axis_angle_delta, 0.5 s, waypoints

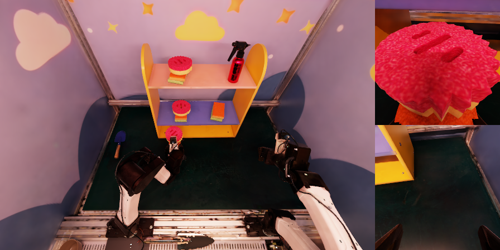R 288 -347 176, 78 -12 -62, -15 -99 0, 97. L 402 127 50, 96 4 -28, 4 -100 2, 57. Camera -54 62 799, 63 -1 -78, -1 -100 1

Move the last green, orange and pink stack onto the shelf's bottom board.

right position: 0.0 0.0 0.0; rotation: 0.42 -0.08 0.90 0.1; gripper: 9.7
left position: 5.3 -0.2 -0.7; rotation: 0.42 -0.67 -0.61 2.6; gripper: 1.6
